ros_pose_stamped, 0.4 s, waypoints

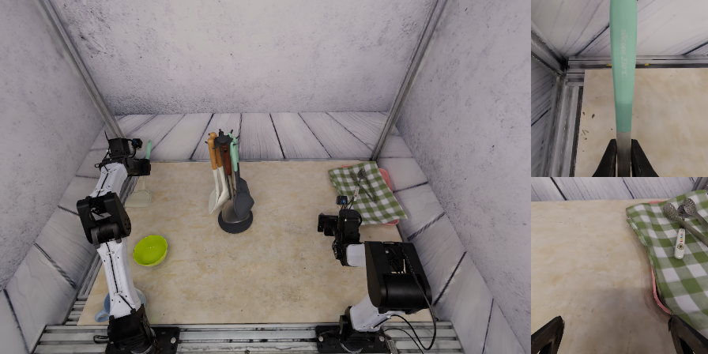R 388 -317 68, 87 -5 -50, -5 -100 1, 89. L 624 456 94, 67 0 -74, 0 -100 0, 11. Camera -148 -54 891, 67 0 -74, -1 -100 0
right_pose: {position: {x: 0.3877, y: -0.3170, z: 0.0676}, orientation: {x: 0.865, y: -0.021, z: 0.501, w: 0.018}}
right_gripper: {position: 0.0892}
left_pose: {position: {x: 0.6236, y: 0.4557, z: 0.0936}, orientation: {x: -0.933, y: -0.002, z: -0.360, w: 0.001}}
left_gripper: {position: 0.0110}

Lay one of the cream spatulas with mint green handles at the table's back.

right_pose: {position: {x: 0.3878, y: -0.3170, z: 0.0677}, orientation: {x: 0.865, y: -0.021, z: 0.501, w: 0.018}}
left_pose: {position: {x: 0.6278, y: 0.4566, z: 0.0451}, orientation: {x: -0.939, y: 0.001, z: -0.343, w: -0.002}}
left_gripper: {position: 0.0060}
